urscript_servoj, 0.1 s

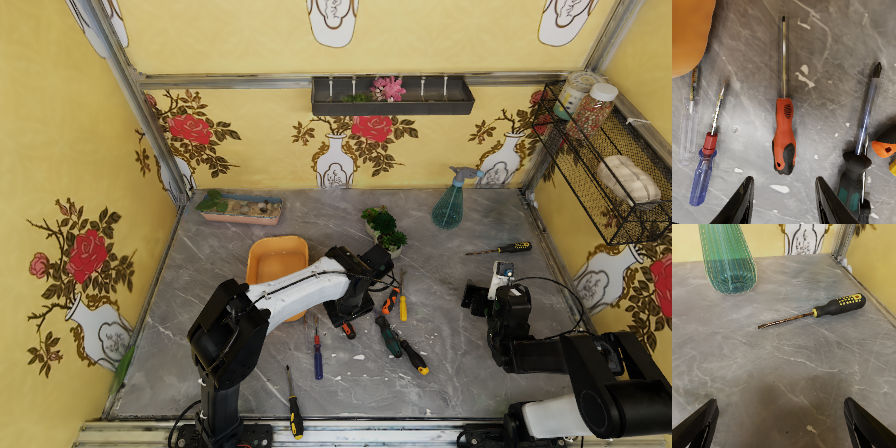R joints 4 83 12 44 12 7, 339 -322 63, 88 -17 -43, -19 -98 1, 92. L joints -49 108 83 -62 -6 -75, 256 43 81, 13 3 -99, 44 -90 3, 45. Camera -124 54 882, 64 1 -77, 0 -100 -2
servoj([0.0661, 1.4408, 0.2111, 0.7691, 0.2164, 0.1142]) # right
rq_move(0) # right
servoj([-0.8511, 1.8892, 1.4550, -1.0753, -0.1112, -1.3062]) # left
rq_move(129) # left

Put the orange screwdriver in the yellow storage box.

servoj([-0.8549, 1.9028, 1.4713, -1.1227, -0.1137, -1.3175]) # left
rq_move(132) # left
